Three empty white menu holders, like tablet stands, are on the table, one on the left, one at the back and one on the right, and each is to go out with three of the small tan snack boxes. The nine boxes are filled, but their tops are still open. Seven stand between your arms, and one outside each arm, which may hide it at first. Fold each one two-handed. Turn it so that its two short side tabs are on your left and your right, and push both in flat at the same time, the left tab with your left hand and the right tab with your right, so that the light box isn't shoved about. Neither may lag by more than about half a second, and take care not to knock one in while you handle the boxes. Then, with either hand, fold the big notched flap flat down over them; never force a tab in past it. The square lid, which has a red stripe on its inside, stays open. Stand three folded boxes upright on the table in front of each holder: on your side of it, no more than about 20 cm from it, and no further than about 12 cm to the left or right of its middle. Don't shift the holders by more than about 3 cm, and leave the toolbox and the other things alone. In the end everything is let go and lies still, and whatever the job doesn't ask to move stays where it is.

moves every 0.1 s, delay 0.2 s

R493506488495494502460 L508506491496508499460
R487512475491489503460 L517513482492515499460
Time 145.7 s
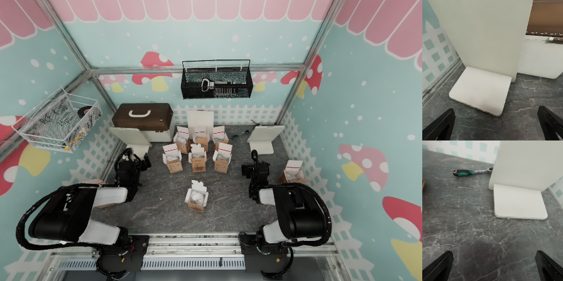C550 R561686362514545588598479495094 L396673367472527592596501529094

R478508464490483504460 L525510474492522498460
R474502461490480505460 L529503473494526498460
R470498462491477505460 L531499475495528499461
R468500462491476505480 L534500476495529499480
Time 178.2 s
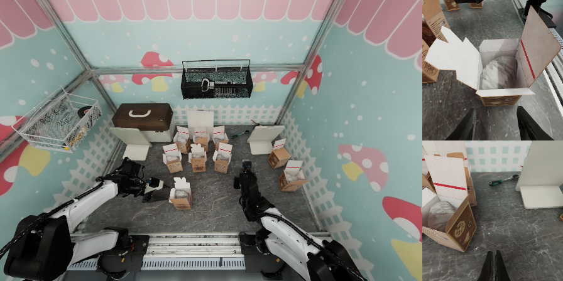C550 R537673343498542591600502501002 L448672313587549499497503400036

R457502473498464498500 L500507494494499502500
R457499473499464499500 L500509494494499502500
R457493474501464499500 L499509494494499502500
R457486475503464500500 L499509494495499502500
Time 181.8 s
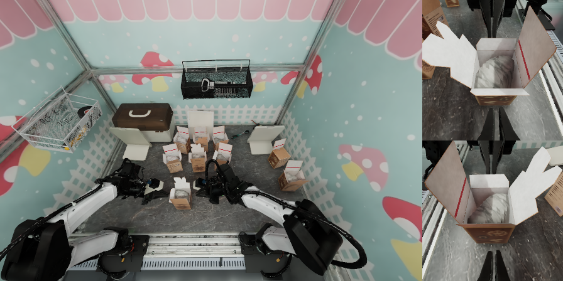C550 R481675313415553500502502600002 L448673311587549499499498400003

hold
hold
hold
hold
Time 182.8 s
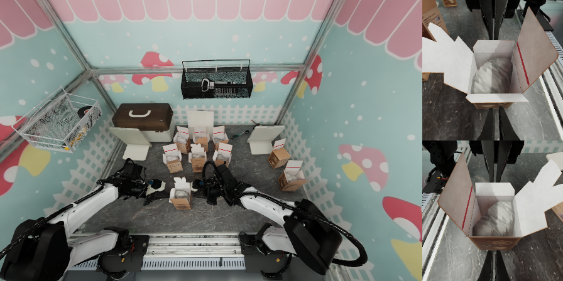C550 R478673311414552500500501600002 L450673310587549497498497400003

R496498502498503498500 L507485507504498500500
R499503498497501498500 L503495501500498500500
R501506499497501498500
R502506500497502498500
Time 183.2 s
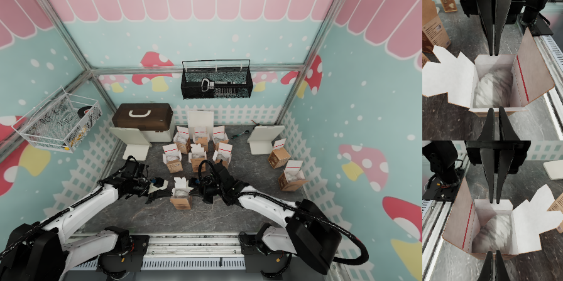C550 R474669311414551500500500600002 L453670311587549497498498400003

R494501504499503499500 L506500503502498501500
R487496508501504501500 L511498507503497501500
R482495508501503501500 L515500505503497501500
R481497509501504501500 L515502503502497501500
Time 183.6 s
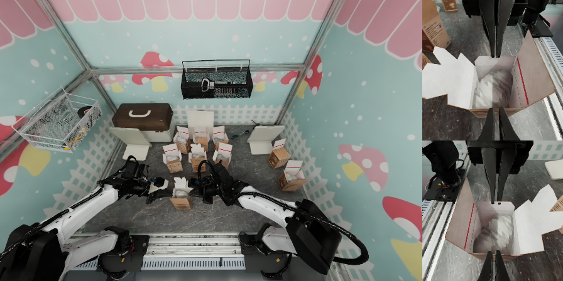C550 R474669311414551500499500600002 L454670310587549497498497400003

R487507506500504500500 L512507502
R493515504499504499500 L508510503502498500500
R500528501497504497500 L503517502500498501500
R506539498495504494500 L500523499498499502500
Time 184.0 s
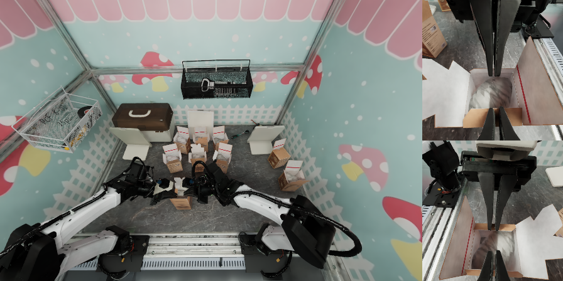C550 R468668311413549499498498600002 L459671309587550496498497400003

R508525498494503494500 L499507498
R508506499494503494500 L497493497498500503500
R513491500496501497500 L490487495498501503500
R518484499 L484481495500502501500
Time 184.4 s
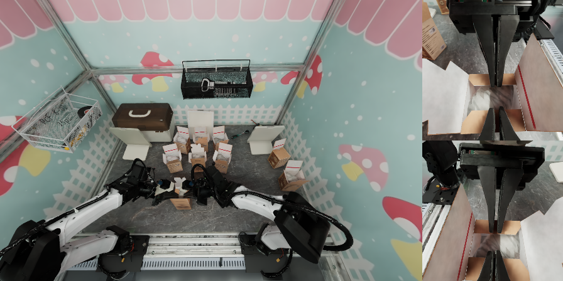C550 R468673310414551498498501600002 L460672309588548496497497400003

R530494495497499499500 L477485501
R539507491496499497500 L473490504
R541513492495499497540 L477491515501502498500
R539514492495499497540 L482492525501501498500
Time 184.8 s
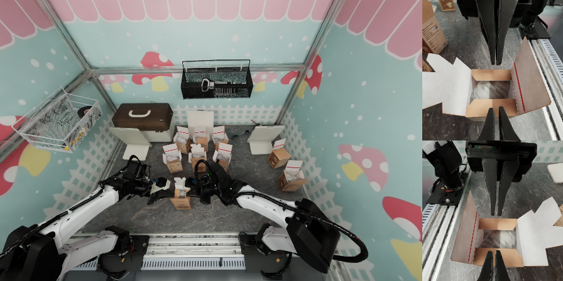C550 R473667310413550498499501600002 L454668310587550496498495400003

R531509494496499499540 L489490526502501498500
R527507496496499500540 L496490530504501498500
R527508498496500501540 L503491534504501498500
R528508501496501501524 L506492541504499498500
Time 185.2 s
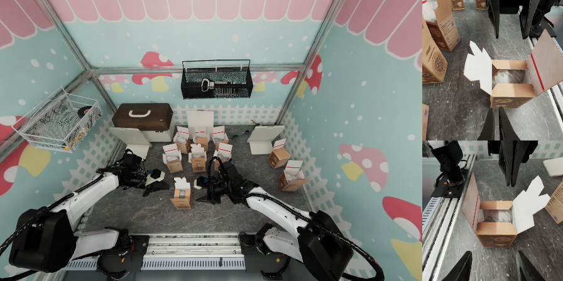C550 R483667310413550498500503600059 L449667319587550498500495400003

R532510503496501501509 L515494540505498499500
R534510505496501502500 L525495537505497500500
R536509509496502503500 L532499515502498501500
R535506510497502504500 L533503498500497502500
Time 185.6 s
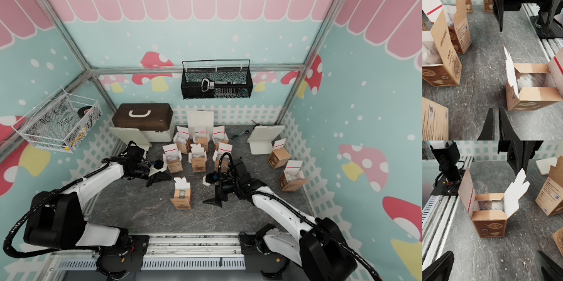C550 R492666314412547501503503600092 L451666329587549499500497400003

R533505508497501505500 L524504481499496502500
R531502507498501505500 L516502470500496502500
R523501503498500505500 L509496478502496501500
R524502502497500505500 L506496477504496499500
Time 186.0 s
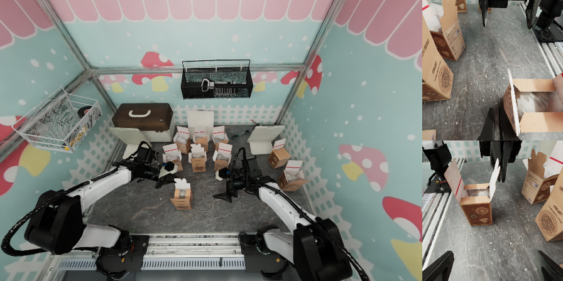C550 R503667320411544507509503599092 L461668325586551496498495400003

R526504502497501505500 L504499473504497499500
R523504501496501504500 L502501476504498499500
R524504503496502505500 L502504484505498499500
R527503506496503506500 L502511491505498499500
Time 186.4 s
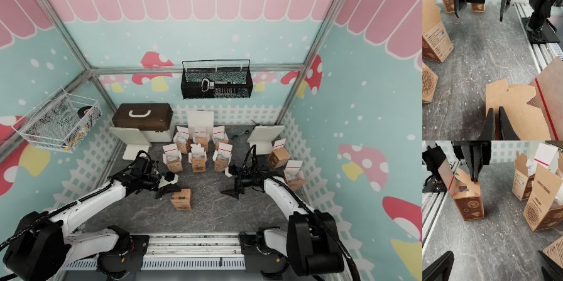C550 R512667324409541511513502599092 L463668313586551496498496400003

R532504514496505506500 L501520492503498500500
R532504517497506506500 L501521496502499501500
R527504520497505507500 L499518499500498502500
R524504523497505507500 L496523495496498505500
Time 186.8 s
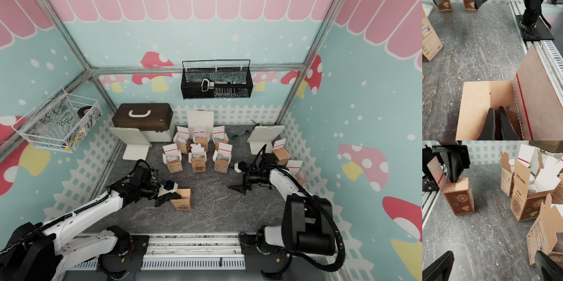C550 R522667331409538517519501598092 L463672308587549496498497400003

R519505526498505507500 L494508495495499505500
R515505526499505506500 L493493497496500505500
R511504521499505505500 L493485498497501504500
R508505527499505505500 L485483502500502500500
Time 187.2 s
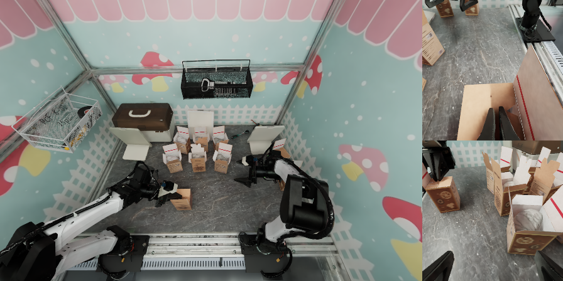C550 R530669340409534523524500597092 L464672307588548496497498400003

R506507534499505505500 L477483506502503497500
R500513536496505503500 L472492501502503491517
R495517532494504502500 L476499494502504488517
R491518525493503501500 L481505488501504487510
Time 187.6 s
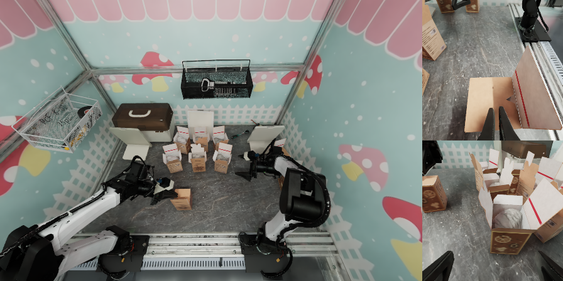C550 R533670350409532528528495596092 L458668309587549496498495400007

R494515516493503501500 L487509490501504488540
R498513509493503500500 L491509495502502490540
R500511503493503500500 L494508499502501492540
R500512500493502500500 L495506501503500493535
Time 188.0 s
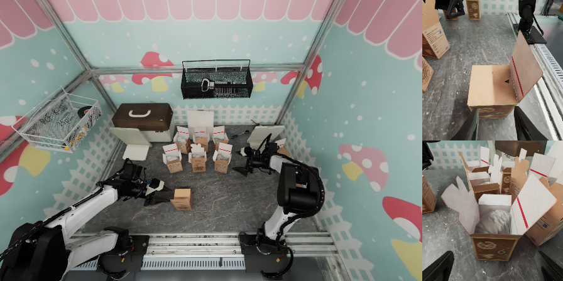C550 R530672357409531529529496596092 L452670309592540496497495400049

R500512498493501500500 L496504503504500494526
R500513497493501500500 L496504504504500494508
R499513496492501500500 L496505503503500494500
R499513496492501500500 L496505503503499495500
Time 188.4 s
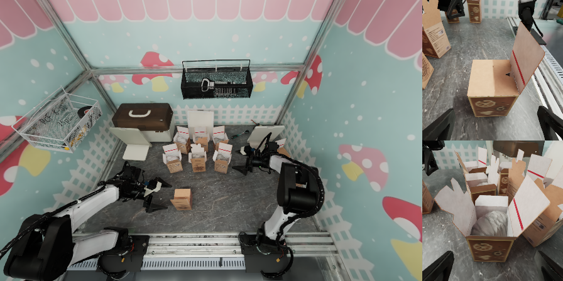C550 R530672358409530529530496595092 L450673309593535496498495400093

R499512496493501500500 L497504502502499496500
R499510496494501500500 L498501501503500497500
R500510496494501500500 L499500501502500497500
R500510496494501500500 L499499500501500497500
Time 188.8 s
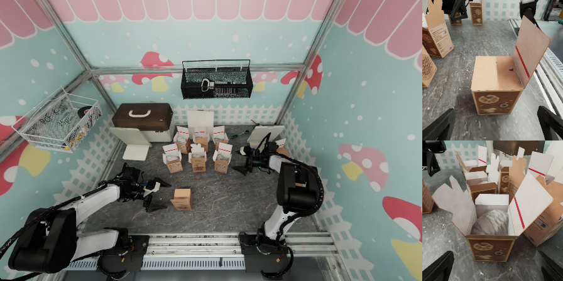C550 R530673358409531529530498595092 L449674310594533498499497400093

R500509496494501500500
R500509496495501500500
R500507496496501500500
R500505496497500500500
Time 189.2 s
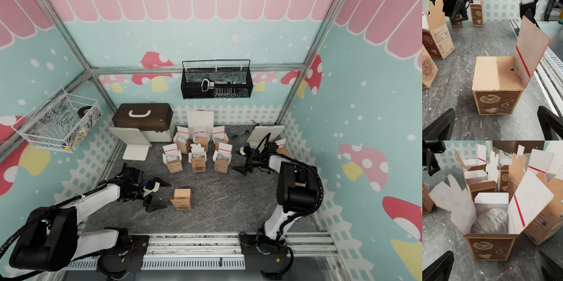C550 R530674358410532529530499595092 L449674311595532498499498400093

R500502498
hold
hold
hold
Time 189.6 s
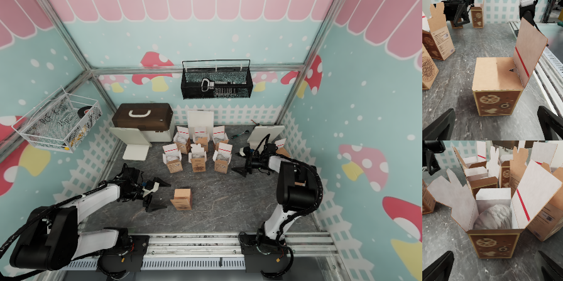C550 R530676357410533528531503595092 L448674310595530498499498400093

R500498501
R500498501
R500498502
R500498502
R500498502
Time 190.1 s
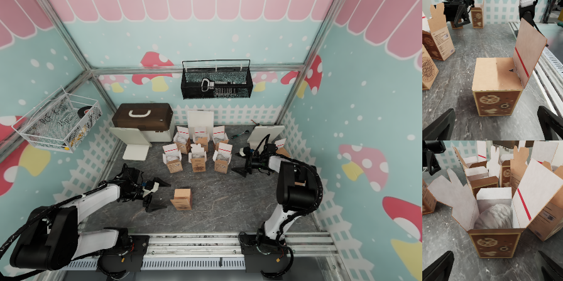C550 R530676357410533528530504595092 L448674310595530498499498400093

R500498501
R500498501
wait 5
R500500500 L506502506504497502500
L512503512507494502500
R493508509503502499500 L518506514508494502500
R487515518506504498500 L522505519509494501500
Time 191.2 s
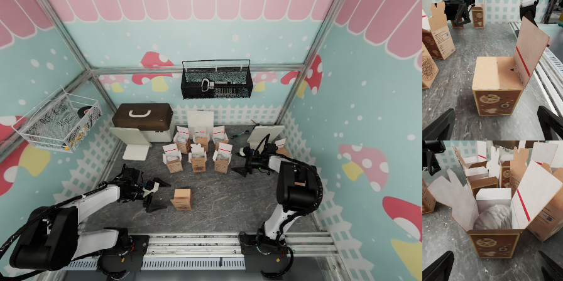C550 R530675357410533528530503595092 L449675310595530499500498400093

R478523517504504498500 L525508518507494500500
R474526515501504499500 L527511515505494500500
R477524511498503500500 L525511512503495500500
R481520508498503500500 L522508511503496500500
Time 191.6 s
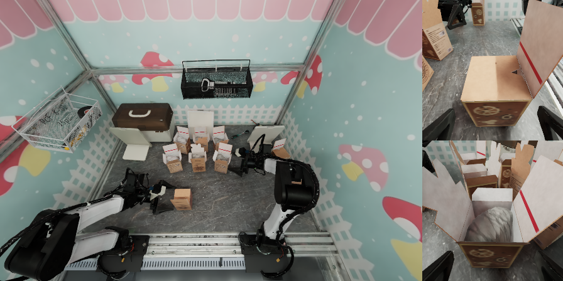C550 R524679360410533529530498595092 L456680309595531500500500400093

R489515506498503500494 L516503511504496499493
R494512503497503500494 L511500509504497500493
R497508500496502501488 L506497507503498499488
R498505497496501502491 L504495505501499499492
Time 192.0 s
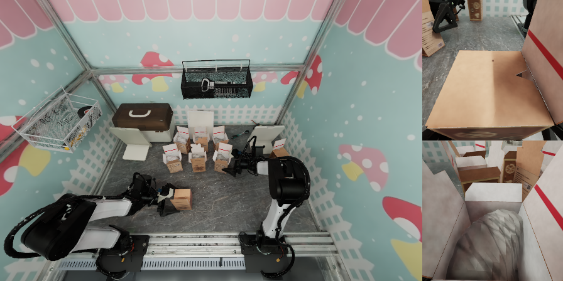C550 R517684362410533529530498595089 L461686308595532499500497400089

R498505496496500502489 L503497504501499499490
R498506496496500502493 L503497504501500499494
R499506496496500502492 L503497504502500499492
R499506496497500501495 L503497503502500500495
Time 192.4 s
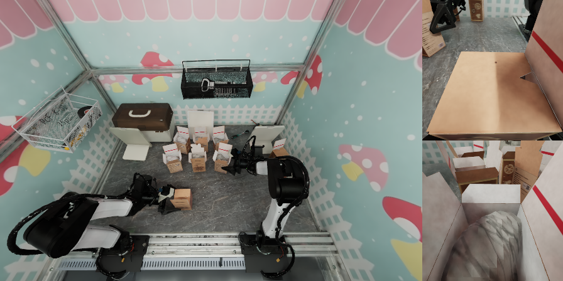C550 R517684362410533529530499595075 L462686309595532500501496400075

R499505496497500501492 L503496504502500499491
R499505496497501501493 L503496504502500499493
R499505497497500501494 L503496504502500499493
R499505497497500501494 L502496503503500500493
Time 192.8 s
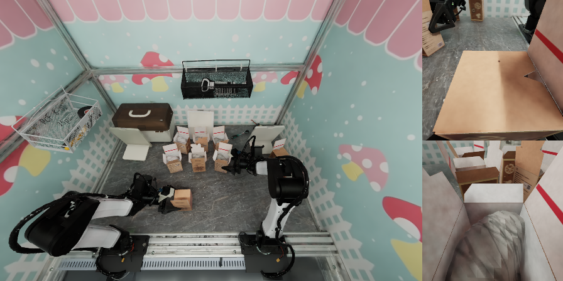C550 R517685362410533529530500595069 L462686309595532500501496400070

R500505497497500501504 L502496504
R500505495496500500500 L500497501500500501490
R500505492494500500500 L499498498497500501490
R500494495495500500500 L499489500498500501490
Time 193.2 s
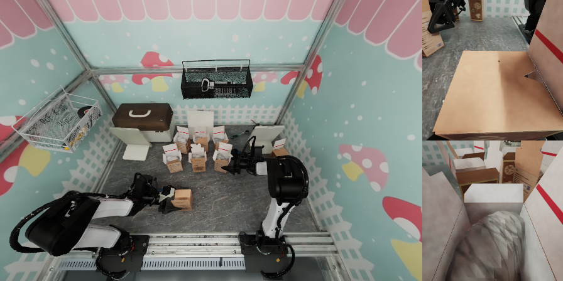C550 R517684362410532529530500595069 L462686309595532500501496400070

R500482499496500500500 L501479503500500500504
R500479498 L501475503502500499500
R500476498499501500500 L500478500502500499490
R500477500 L498491496
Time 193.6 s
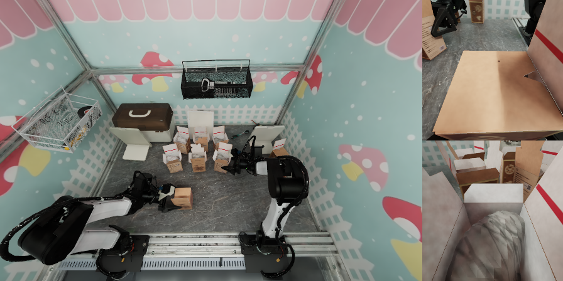C550 R517684361410532528530503595069 L463681310595531500501497400070

R500479502505500499500 L498498496497500501504
R500480503506500499500 L499501497
R501481504506500499500 L499499499499500501490
R501480505508500500500
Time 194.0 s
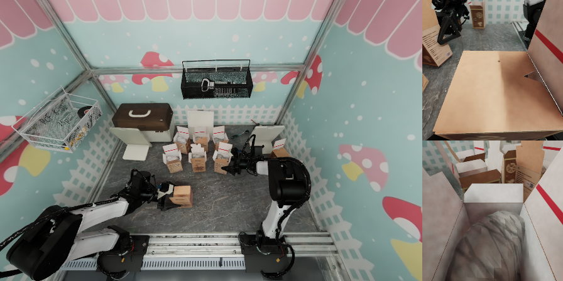C550 R516683360410534526531509595069 L463678310595531501501499400070

R501479505508500500500 L500498500500500500504
R501481505508500500500
R501487505506500500500 L500499500501500500490
R501494504504500500500
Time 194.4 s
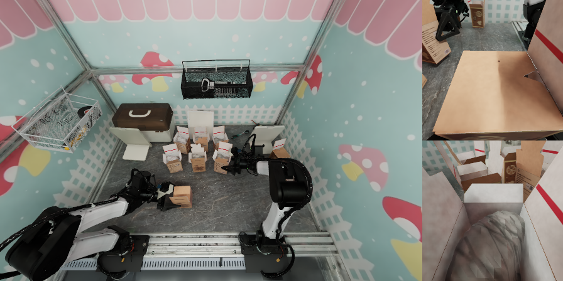C550 R516681360410534527531507595069 L463678309595531500501497400070

R500498504 L500499500501500500504
R500498503
R500498503 L500500500500500500490
R500499502
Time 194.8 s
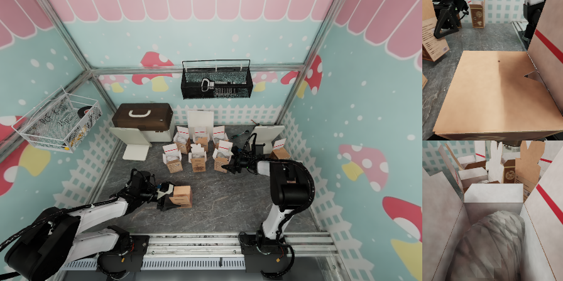C550 R516679360410533528531504595069 L463677309595531500501497400070

L500500500500500500504
hold
L500500500500500500490
hold
